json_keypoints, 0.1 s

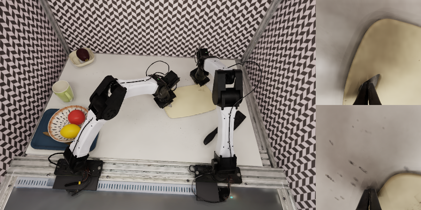R 520 -252 14, 29 1 -96, -77 -59 -24, 0. L 363 -84 13, 22 -27 -94, 51 -79 35, 0. Camera -193 -28 844, 55 0 -84, 4 -100 3
{"right": {"points": [485.6, -252.8, 129.0, 528.2, -246.0, 16.5, 512.7, -257.8, 11.7]}, "left": {"points": [336.1, -51.6, 126.0, 368.0, -91.5, 17.0, 357.7, -75.8, 10.0]}}

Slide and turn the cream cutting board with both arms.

{"right": {"points": [466.6, -234.9, 119.4, 494.1, -223.8, 2.6, 478.8, -236.2, -0.4]}, "left": {"points": [338.9, -13.9, 122.4, 365.0, -37.1, 7.2, 354.2, -20.7, 3.2]}}
